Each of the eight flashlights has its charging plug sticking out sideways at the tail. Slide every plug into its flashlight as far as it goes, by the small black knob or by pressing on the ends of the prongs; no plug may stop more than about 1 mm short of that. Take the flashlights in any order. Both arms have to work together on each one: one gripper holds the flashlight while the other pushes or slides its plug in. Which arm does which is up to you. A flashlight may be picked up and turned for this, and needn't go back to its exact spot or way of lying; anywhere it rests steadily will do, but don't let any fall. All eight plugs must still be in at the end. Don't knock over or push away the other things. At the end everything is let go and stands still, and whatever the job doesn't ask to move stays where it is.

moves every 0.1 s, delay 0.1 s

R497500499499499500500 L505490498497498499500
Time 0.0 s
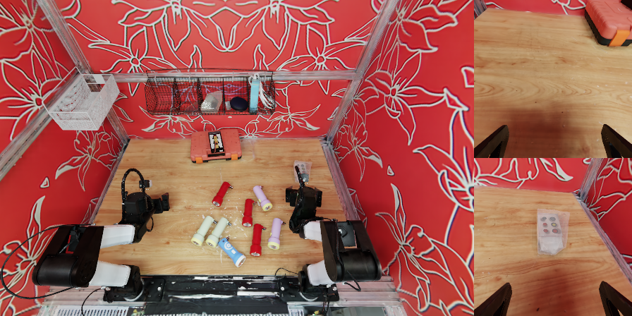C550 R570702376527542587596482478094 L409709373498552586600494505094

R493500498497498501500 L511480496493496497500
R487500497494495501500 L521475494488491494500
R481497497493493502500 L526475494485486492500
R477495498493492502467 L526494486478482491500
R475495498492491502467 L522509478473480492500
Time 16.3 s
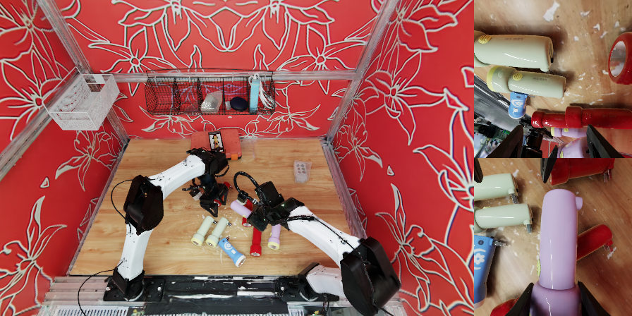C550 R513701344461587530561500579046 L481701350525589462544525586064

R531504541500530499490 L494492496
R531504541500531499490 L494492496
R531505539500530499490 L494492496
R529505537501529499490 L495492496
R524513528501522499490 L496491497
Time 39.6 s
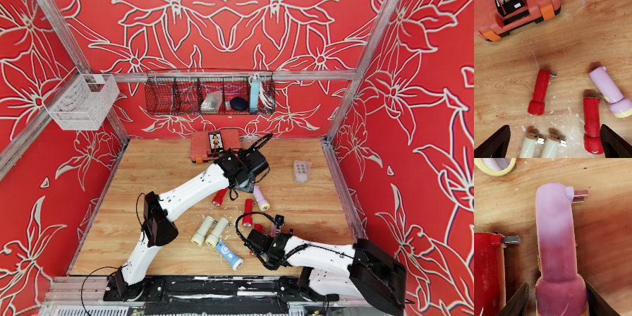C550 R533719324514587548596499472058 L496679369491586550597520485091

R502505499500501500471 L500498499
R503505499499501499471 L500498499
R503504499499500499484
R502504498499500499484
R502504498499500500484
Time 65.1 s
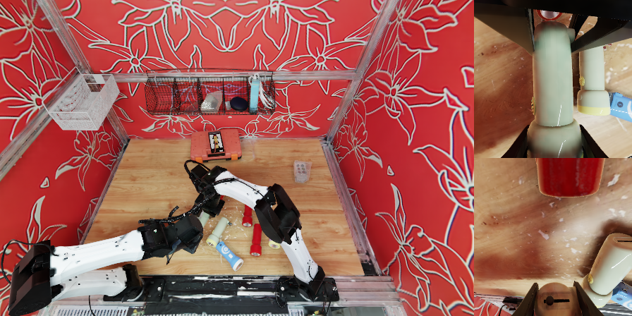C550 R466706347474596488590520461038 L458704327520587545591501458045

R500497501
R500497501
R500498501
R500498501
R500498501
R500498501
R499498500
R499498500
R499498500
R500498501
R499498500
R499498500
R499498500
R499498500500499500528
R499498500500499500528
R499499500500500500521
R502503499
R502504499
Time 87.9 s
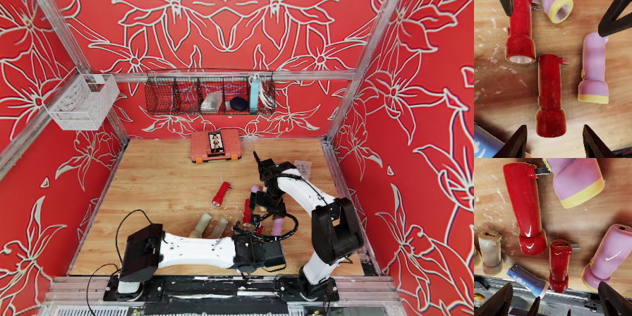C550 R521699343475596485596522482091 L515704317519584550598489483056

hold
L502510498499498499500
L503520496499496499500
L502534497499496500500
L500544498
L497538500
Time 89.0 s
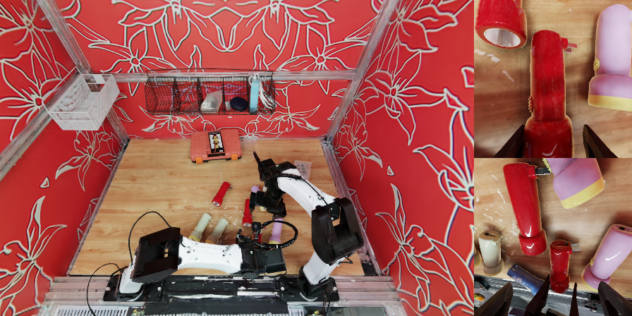C550 R521699343475596485596522482091 L517717316518585550598487486056

L493509500
L493508500500500502472
L492508500500500502472
L494507500500500502484
L493507500500500502484
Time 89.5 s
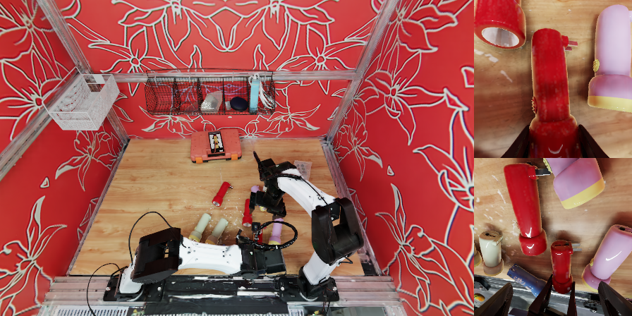C550 R521699343475596485596522482091 L518718316519584551598486486046

L493507499499500502484
L493495499498500503490
L493484498498500503490
L494483498497500503490
L495475498498501502490
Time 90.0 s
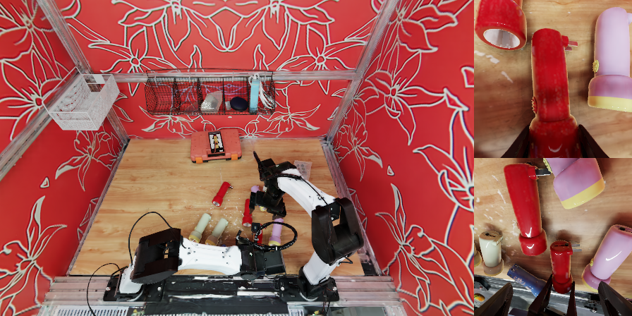C550 R521699343475596485596522482091 L517718316519583552598487486046

L497468500
L500463500499502498490
L504459501499502496490
L507457503500502495490
L509458504500502494490
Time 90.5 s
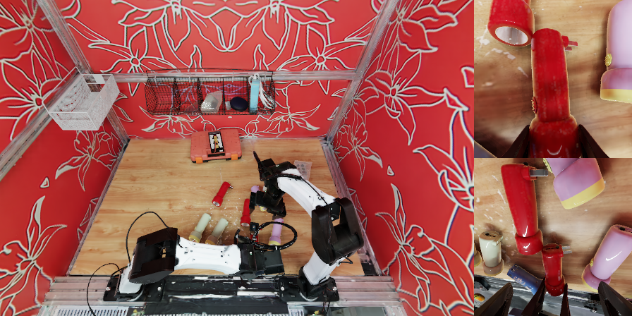C550 R521699343475596485596522482091 L513716315513586550599493486046

L508460504501502494490
L507464504501502494490
L506464504501502494490
L507463505501502494490
L508464505501502494490
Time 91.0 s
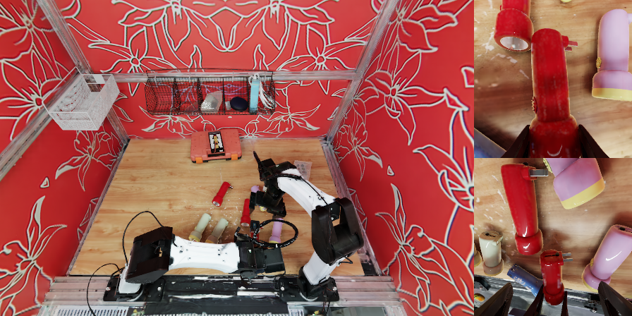C550 R521699343475596485596522482091 L514712315514586550598493484046

L508466505501502494490
L508468505501502493490
L508469505501501493490
L508470505501501493490
L508471504501501494490
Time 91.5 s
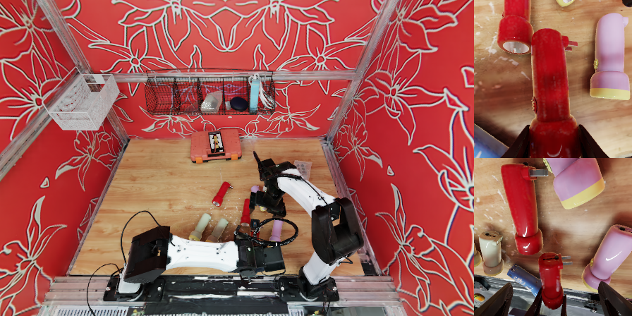C550 R521699343475596485596522482091 L513710315514586549598493483046

L508474504501501494490
L506482502500501495490
L502494501
L500502500
L500505499
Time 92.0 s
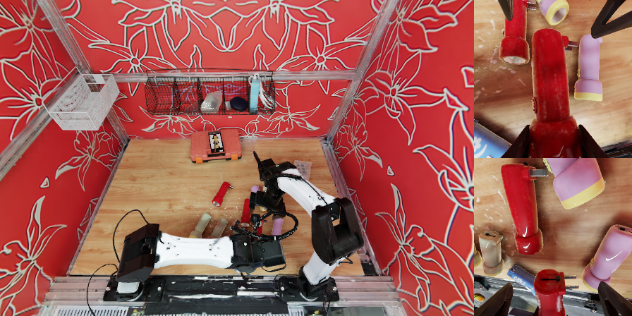C550 R521699343475596485596522482091 L515702316520584550597487482046

L500505499
L500505499
L500504500
L500504500
L500504500
L500504500
L500504500
L500504500
R498506495501498499500 L500504500
R496511491501497499500 L500504500
R495515488501496498500 L499504500
R495515487501496498500 L499504500
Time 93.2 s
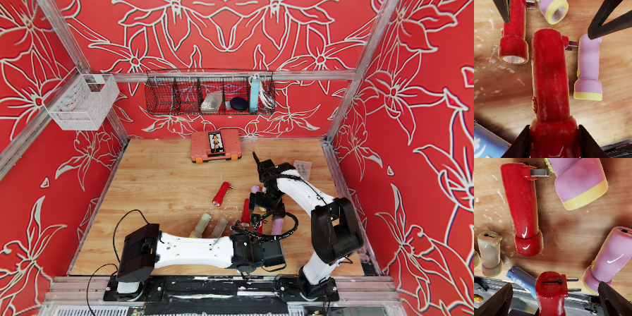C550 R521701342476596485596522484091 L516702316521585549597487482046

R496511491502497498500 L499503500
R497509494 L499502500
R497508495 L498502500
R497508495501499499500 L498501500
R497507495
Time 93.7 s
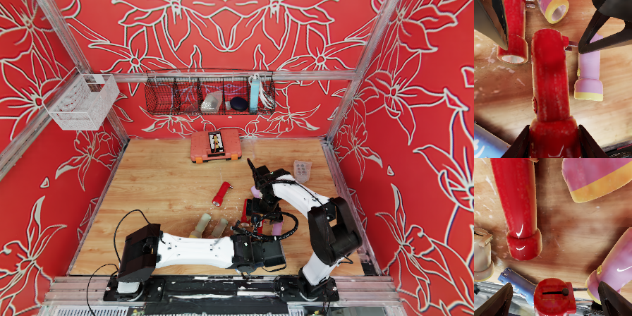C550 R519705340478596484597520487091 L516703316520585549597487482046

R497507495
R499507495
R501506495
R502505496
R502505495
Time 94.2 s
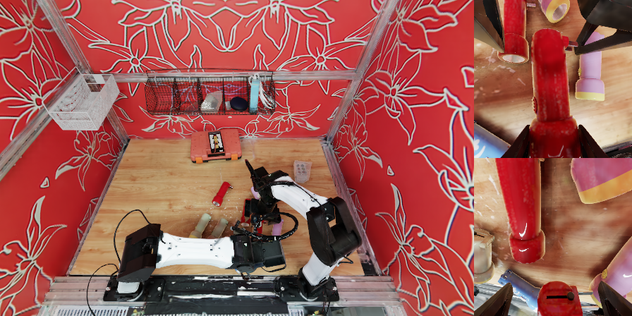C550 R517706340477596485597521488091 L515703316520585549598487482046

R502505495
R502504495
R502503495
R501502497
hold
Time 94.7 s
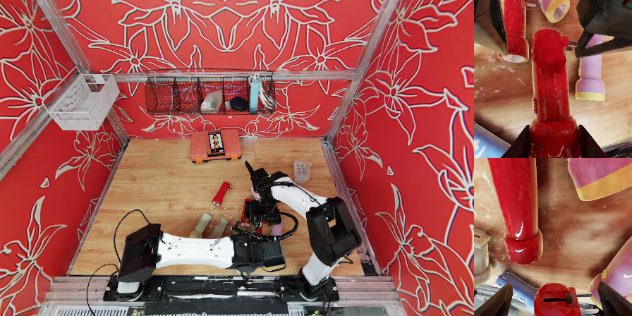C550 R518707339478596485597520488091 L515703316520585549598487482046

hold
hold
hold
R500499500501500500460
R500499500501500500460
R500499500501500500460
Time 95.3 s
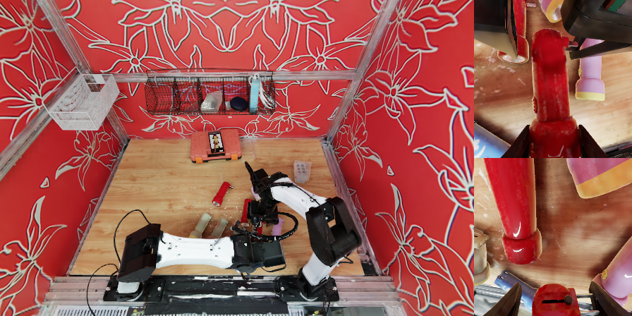C550 R518708338479597484597519488063 L515703316520585549598488482046

R498497501500500502466 L502499499
R499497501500500501475
R501498501501500500482
R501498501501500500482
R501498501501500500482
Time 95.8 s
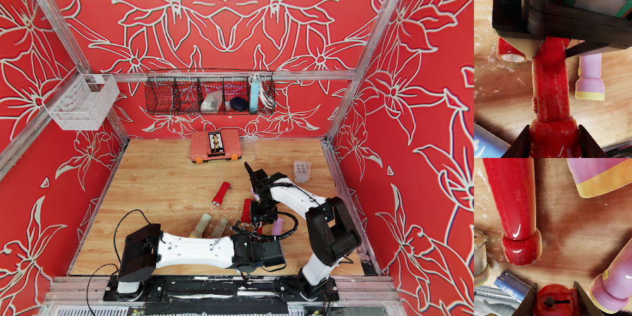C550 R518708338479596485597519488038 L516703316520585549597487482046

R501498501
R500498501
R500498500
hold
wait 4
R500500500499500500528
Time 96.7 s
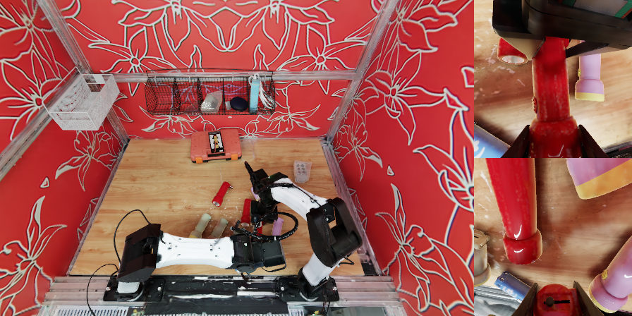C550 R518707339479597486597520488038 L516703316520584550597487481046

R500500500499500500528
R500500500499500500521
L503499500
L503499500
L503499500
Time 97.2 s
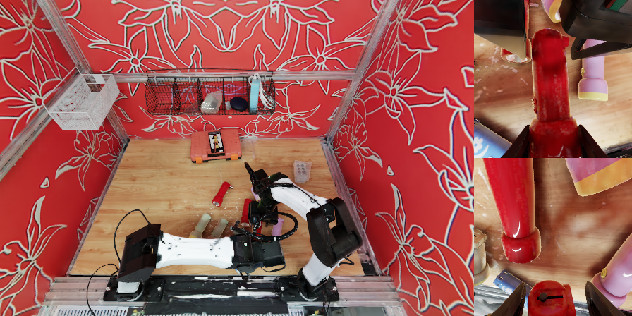C550 R518707338479597485597519488064 L515703316519585549598489482046

R501491507500502502500 L504501499500499499490
R504482512499504503500 L504502499
R509478514499505503500 L504517498500497499490
R512479511498505502500 L505532499500496500490
R511487503496503501500 L504536499501496500490
R507493497496501501500 L501543498
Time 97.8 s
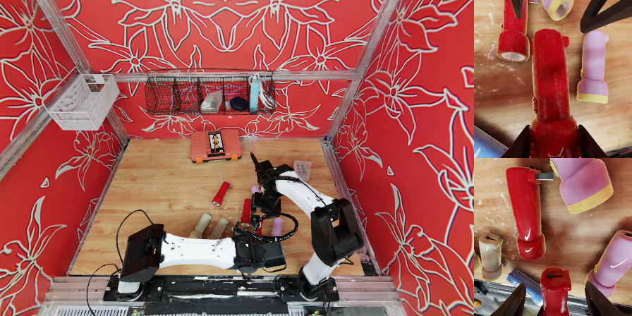C550 R520701344476596488596522484064 L516705317519585549598487485046

R503498496497500501500 L499544498
R503500499 L501532499
R505499505 L501522501
R508498513498500501500 L501511501
R510498519 L500508500
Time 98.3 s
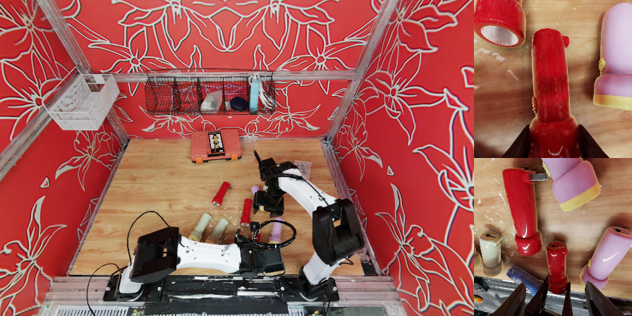C550 R522698344476596487596522483064 L516717316518585550598487487046

R510501520496498500528 L497509500501500502514
R510503518496497500528 L496509500501500502514
R507503517495497500514 L496496500501500502511
R505503517496497500500 L496484499
R501505516496498500500 L494469501
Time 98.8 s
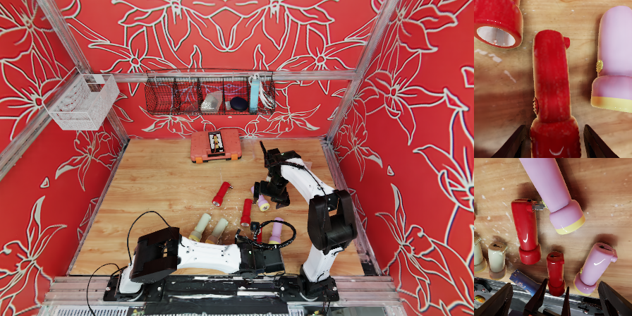C550 R526696354475596487596523484091 L516718316519584550598486487058

R499506514496498500500 L494454504
R498507511495499500500 L495448505500500500500
R496507511495499500500 L486451515500500500500
R495508511495499500500 L476460524500500502500
R493508511496499500500 L466471531499500504500
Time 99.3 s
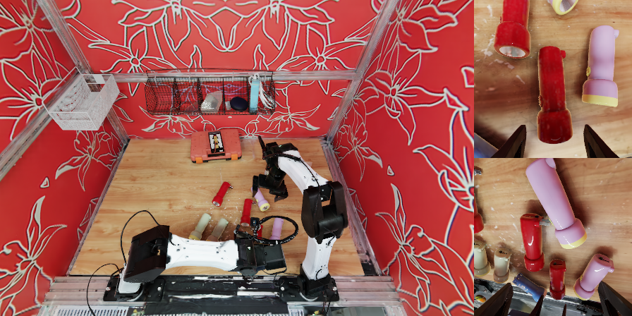C550 R525695360476596486597522487091 L516709316517585550598488487058

R489509512496499500500 L465482536499501507500
R485510513495499500500 L470489536498502508500
R486510511495500500500 L480492528497503506500
R483511508495500500500 L490495525497504505500
R484511505495500500500 L499496522497504504500
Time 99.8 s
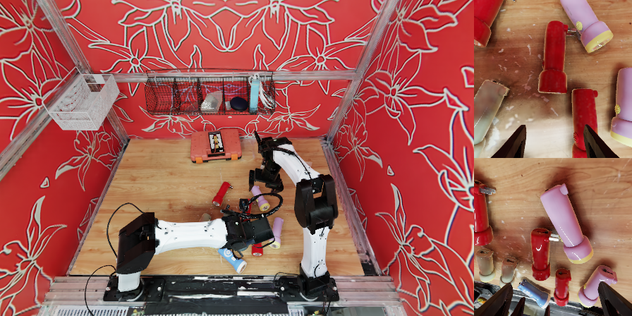C550 R522696368476596485597522488091 L504704333509585552599495491058

R484510506495500500500 L505497521497504504500
R485510505495501500500 L508499520497503503500
R488510503495501500500 L507502516497503504500
R490510501495501500500 L505502511497503504500
R491510500495501500500 L506500509497503503500
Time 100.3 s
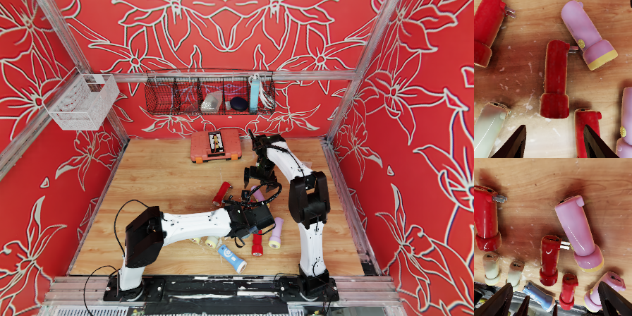C550 R517697372476596485597523490091 L506704341506585552600499490058

R491511500495501500500 L505499508497503502500
R492511499495501500500 L505500508497502502500
R492511500495501500500 L504500508497502502500
R492510499495501500500 L504500507497501502500
R493510499495501500500 L502500505497502501500
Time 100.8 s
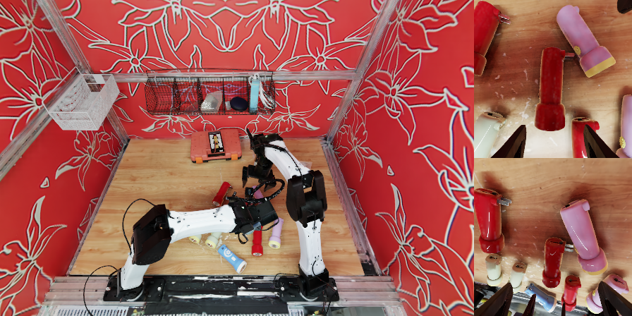C550 R515697373476596484597523490091 L508705344505586551599501489058

R494510497495501500500 L502499504497501501500
R495511497495501500500 L501498502497502501500
R495511497495502500500 L502498502497501500500
R495511497496501500500 L501498501497501500500
R496509497496501500500 L501498501497501500500
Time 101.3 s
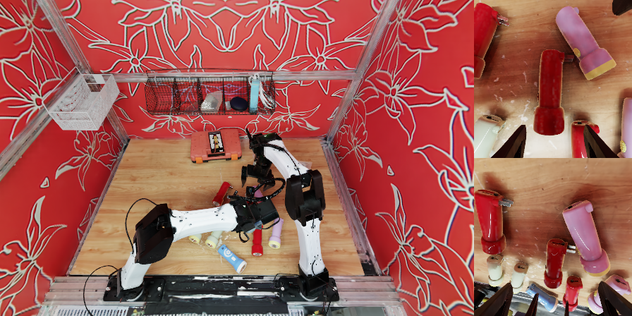C550 R515698373476595483597523489091 L508705345504586551599502489058

R497505498 L501498501497501500500
R499502499 L501498501497501500500
hold
hold
hold
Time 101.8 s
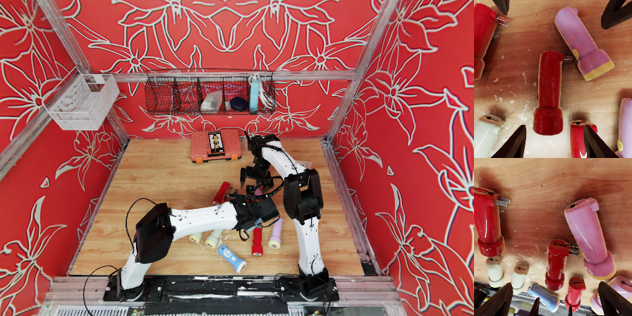C550 R514700373475595480597523488091 L509704346505587549599501489058

hold
hold
hold
hold
R504498500503501496500 L499500501501501496500
R507495500505501492500 L498501501502501492500
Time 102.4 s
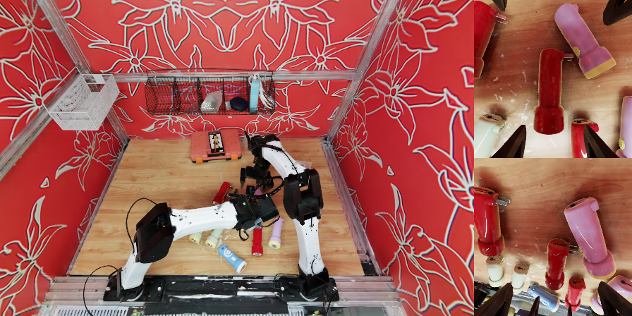C550 R514700373475595480597522488091 L509705345505587548599501488058

R514491500509502485500 L495515500504502485500
R520485499513502480500 L495521500505502479500
R523481499515503479500 L503519503506502477500
R524477501516503479500 L513517507506501478500
R521481504514503484500 L519505508506501482500
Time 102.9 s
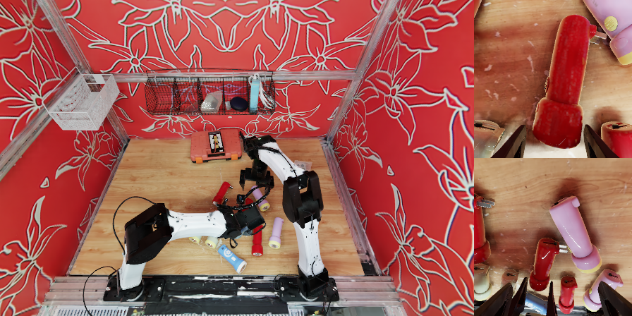C550 R516698371491599487599507488091 L502719343512587548599494487058

R517487504510503488500 L518497507505501486500
R513492502507502493500 L513494505504501491500
R510493501505502495500 L507496502503501494500
R508493500505501497500 L502498500501500497500
R506492501505501498500
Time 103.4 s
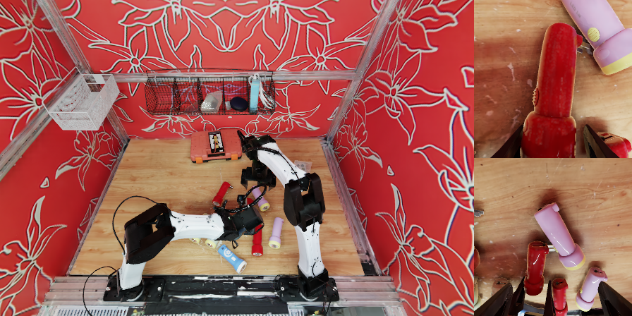C550 R520696372501600493599498486091 L506719345522583551597483485058

R506492501505500498500 L500499499501500498470
R504491502505500499500 L500499499501500498470
R502494503504500499500 L500499500501500498483
R501498502 L499499499500500499483
R500502501 L499499499500500499483
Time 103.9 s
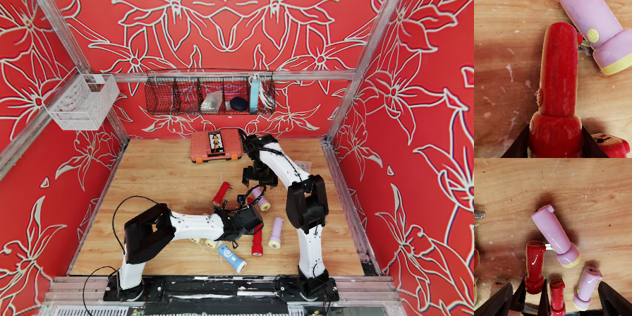C550 R521693372503600498599496485091 L507719346524582552597481485046

R499503500 L498487499
R499502499 L499475498
R499502499 L500464499
R499502500 L504455501502500499490
R498502500 L509451504504500497490
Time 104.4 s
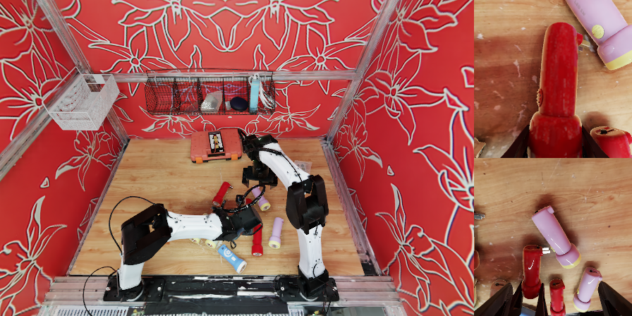C550 R521693372504600498599496485091 L505717344522584550598484485046

R498501500 L510454504505500496490
R498501500 L506462504505499497490
R495501500 L508469504507499498490
R493501500 L511472504509499498490
R491501501 L515472505510499497490
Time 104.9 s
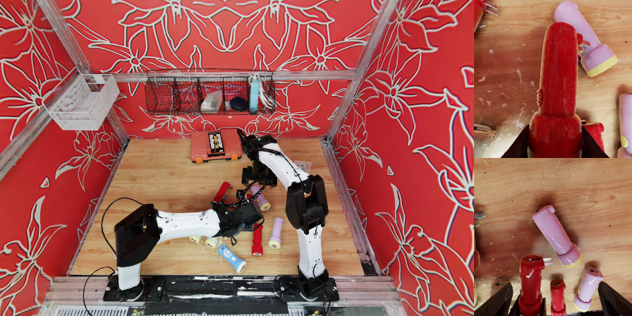C550 R520693372504600498599496485091 L506709345523583552597483485046

R491501502 L516472505511499496490
R491501503 L515473507511499496490
R493503502 L514476508510499496490
R494505500 L514477508510499495490
R495506500497500499500 L515479509509499495490
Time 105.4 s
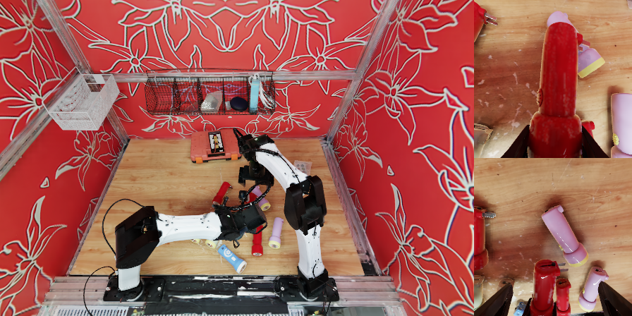C550 R517692372503600500599497486091 L508706344523579556597484483046

R497506500497500499500 L514480508508499495490
R498505501497500499500 L512482507507499496490
R499505501497501499500 L511483506506499496490
R499505501 L510483506506499497490
R499505500 L510484506506499497490
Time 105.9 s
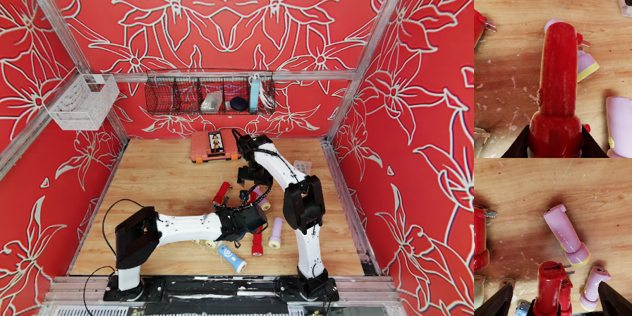C550 R516693372503600500599497486091 L509705345524577559597483483046

R500505499 L510484506505499497490
R500503499 L509486505504499497490
L506491504503499498490
L502497502
hold
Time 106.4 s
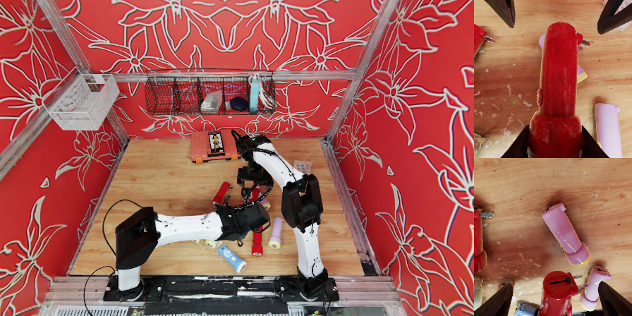C550 R516694372504600498599495485091 L512701346526574563597481483046

hold
L500502499
L500502499
L500502499
hold
L500502500
hold
hold
L500502500
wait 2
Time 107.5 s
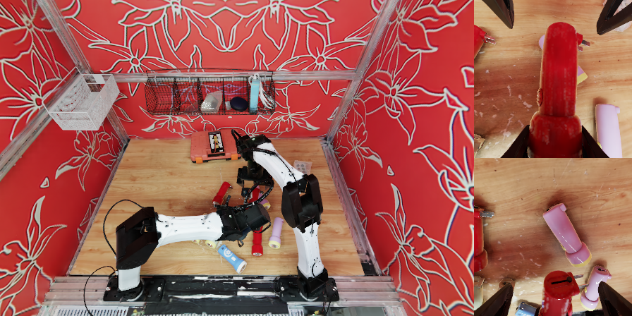C550 R516694372504600497599496485091 L512701346525573563597481483046

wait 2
R501502497501501506500
R503505495502503512500
R504506493504504517500
R503498497507505520500
R499493504510504518500
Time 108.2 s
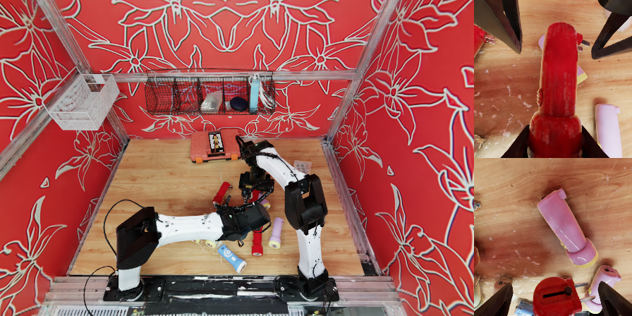C550 R518700368497600493598502481091 L512701346525573563597481483046

R494493507510501515500
R493497507508500511500
R494499507507499508500
R497498506506499505500
R498496506506499504500
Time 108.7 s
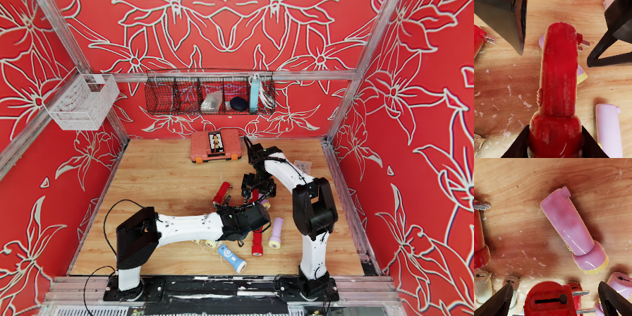C550 R517702367485599497597514478091 L512701346525574563597481483046

R499495505506499503500
R500495503505499503500
R501494502504499503500
R501493502504499503500
R501492502504499502500
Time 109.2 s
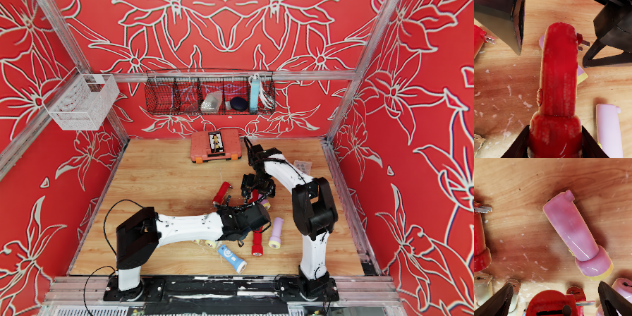C550 R516703368483599498596516478091 L512701346525574563597481483046

R501492502504499502500
R502492502504499502500
R502492502504499502500
R501492502504499502500
R501493502503500502500
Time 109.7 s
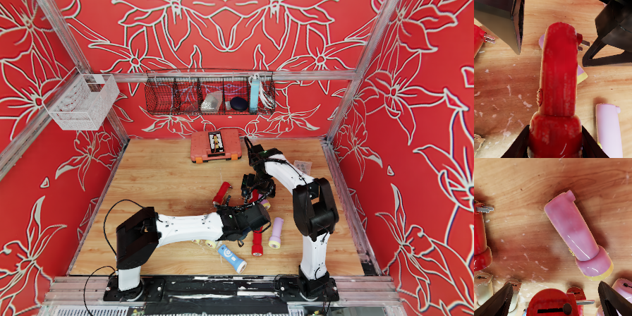C550 R517702368483598500596517479091 L512701346525574563597481483046

R500496502
hold
hold
hold
hold
R500501499500500499460
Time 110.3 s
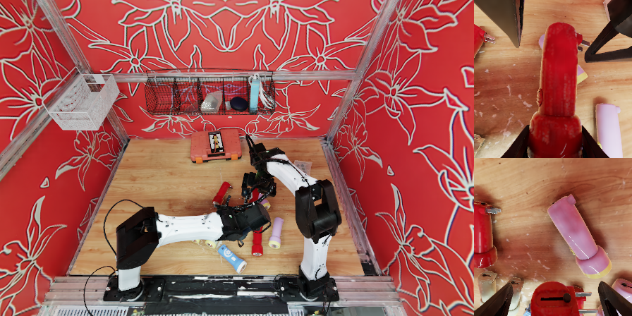C550 R517701369481598502596519480091 L512701346525574563597481483046

R500501500500500499460
R500501500500500499460
R498500500500500500466
R499500500500500500475
R501500500500499499482
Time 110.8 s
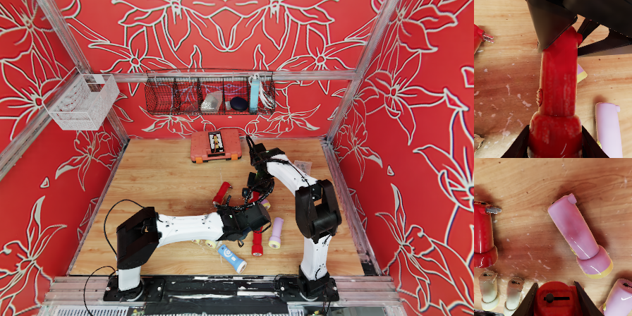C550 R516701369480598502596520479038 L512701346526574562597481483046

R501500500500500499482
R501500500500500499482
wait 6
R501500501500500499528
R501500501500500499528
R500500501500500500521
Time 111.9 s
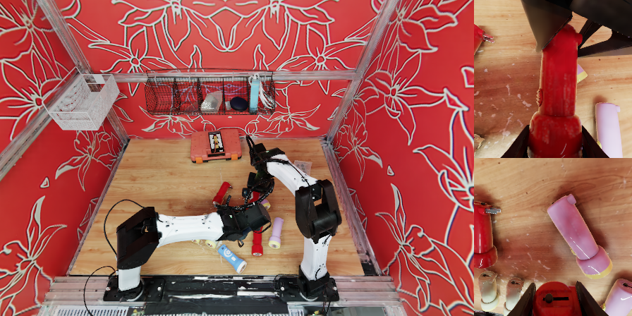C550 R517701369481598502596519479053 L512701346525574562597481483046

hold
R498500500
R497500500
R500491503 L499500499
R503481507 L498500499499501500490
R502479511 L490502499493501501490
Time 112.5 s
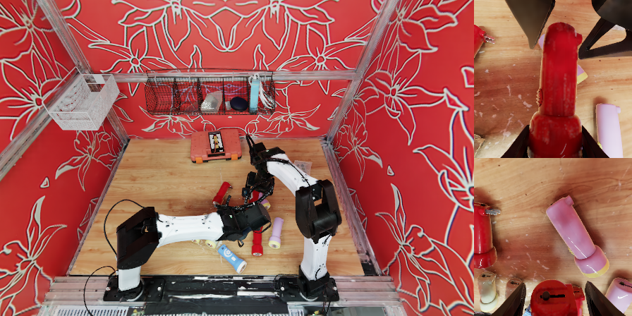C550 R517699369482598503596519480064 L512701346525574563597482483046

R502485511 L483503498487501501490
R498497507496502500528 L481513497486501502490
R494505505495502499528 L483520495488501501490
R491508504496503500514 L490531492491502501490
R489507506497503500500 L496539491494502500490
